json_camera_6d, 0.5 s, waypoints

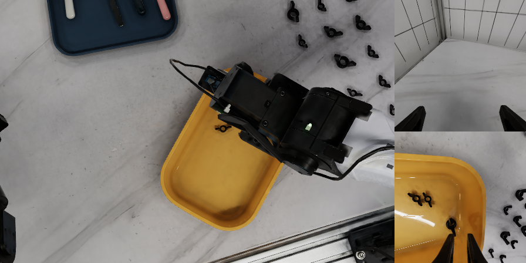R 105 -41 701, -4 -23 97, 49 -85 -19, 18. L -388 -30 689, -56 -70 44, 79 -61 5, 91. Camera 772, -1 -15 -99
{"right": {"position": [0.105, -0.041, 0.701], "rotation": [-0.870, -0.470, -0.147, 0.491, -0.851, -0.186], "gripper": 0.018}, "left": {"position": [-0.388, -0.030, 0.689], "rotation": [-0.227, -0.377, -0.898, 0.794, -0.605, 0.054], "gripper": 0.091}}

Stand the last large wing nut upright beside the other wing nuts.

{"right": {"position": [0.109, -0.041, 0.695], "rotation": [-0.879, -0.463, -0.115, 0.477, -0.846, -0.237], "gripper": 0.019}, "left": {"position": [-0.388, -0.030, 0.689], "rotation": [-0.226, -0.376, -0.898, 0.794, -0.605, 0.054], "gripper": 0.092}}
